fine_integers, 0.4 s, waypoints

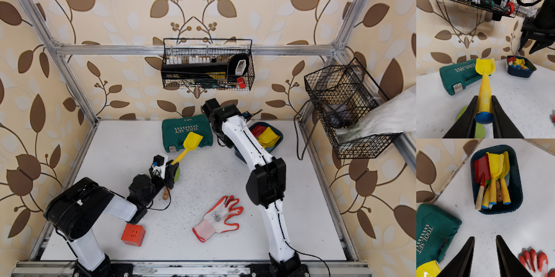R 461 -157 177, 39 -32 -87, -78 -61 -13, 36. L 371 80 132, 86 -50 -9, -50 -86 4, 24. Camera -132 -63 889, 64 1 -76, 0 -100 -1
46103,-15730,17726,26158,-13275,7676,3595,37133,7966,13178,20190,-5008,18146,2382

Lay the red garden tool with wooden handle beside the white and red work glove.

50772,-20306,15619,26940,-15774,7203,3848,36016,24508,11785,23213,-2308,18118,0
